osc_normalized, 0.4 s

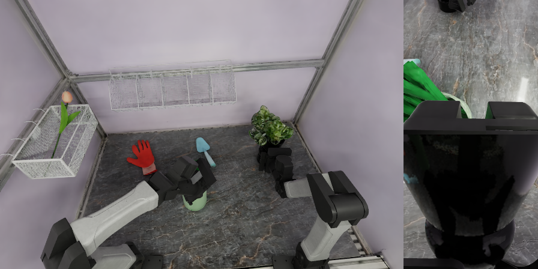R 437 -273 32, 93 -2 -36, -2 -100 0, 69. L 214 65 141, 27 -59 -76, -91 -42 0, 4. Camera -96 43 858, 66 1 -75, 0 -100 -2

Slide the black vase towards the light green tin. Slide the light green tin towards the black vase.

[-0.073, 0.004, -0.004, -0.001, -0.002, 0.317, -0.56, -0.151, -0.279, 0.015, 0.000, -0.001, -0.065, 1.00]
